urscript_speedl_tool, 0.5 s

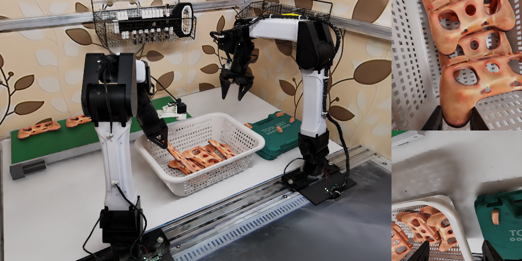R 125 461 985, -20 98 -9, 95 21 23, 57. L -106 523 782, 35 94 3, 38 -12 -92, 28. Camera 634, 0 52 85, 100 1 0

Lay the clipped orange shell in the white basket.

speedl(in_tool([0.000, -0.001, 0.001, 0.01, 0.00, 0.00]), a=5) # right
rq_move(96) # right
speedl(in_tool([0.001, -0.002, -0.001, 0.01, 0.00, 0.01]), a=5) # left
rq_move(255) # left
